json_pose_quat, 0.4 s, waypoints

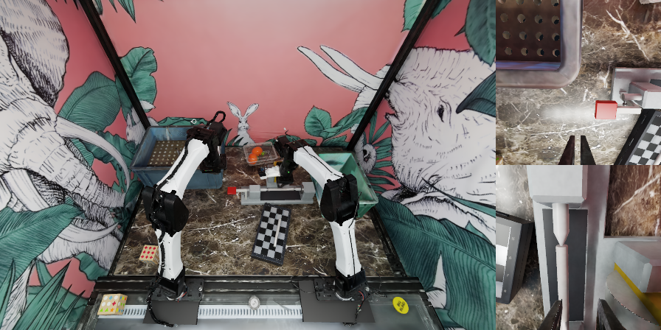R 414 -105 107, 3 15 -99, 100 2 4, 33. L 396 173 212, 19 -2 -98, 5 -100 3, 6. Camera -120 43 879, 64 0 -77, 0 -100 0
{"right": {"position": [0.414, -0.105, 0.107], "rotation": [0.040, -0.697, -0.713, -0.065], "gripper": 0.033}, "left": {"position": [0.396, 0.173, 0.212], "rotation": [0.012, 0.995, 0.028, 0.097], "gripper": 0.006}}

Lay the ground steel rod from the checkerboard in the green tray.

{"right": {"position": [0.370, -0.106, 0.123], "rotation": [0.042, -0.796, -0.603, -0.021], "gripper": 0.034}, "left": {"position": [0.440, 0.285, 0.236], "rotation": [0.014, 0.987, 0.009, 0.162], "gripper": 0.010}}
